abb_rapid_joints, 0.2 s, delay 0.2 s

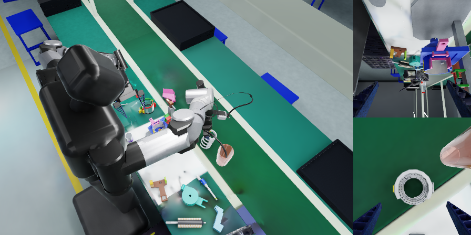R joints -93 -24 96 -50 -87 68 -3, 503 -126 136, 20 -23 -95, -58 -81 7, 96. L joints 5 72 -7 -132 102 60 -29, 213 138 232, 0 -68 -73, 100 2 -2, 103. Camera 26 -536 1228, 29 45 -84, 83 -55 0
T_ROB_R: MoveAbsJ [-93.1,-24.1,95.9,-50.2,-86.6,68.5,-3.4], vmax, fine, tool0;
T_ROB_R: g_MoveTo 95.6;
T_ROB_L: MoveAbsJ [5.2,72.2,-6.7,-132.1,102.3,59.5,-29.1], vmax, fine, tool0;
T_ROB_L: g_MoveTo 102.8;

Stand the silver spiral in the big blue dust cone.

T_ROB_R: MoveAbsJ [-92.3,-22.3,96.3,-46.9,-86.2,67.9,-5.3], vmax, fine, tool0;
T_ROB_R: g_MoveTo 95.7;
T_ROB_L: g_MoveTo 103.3;
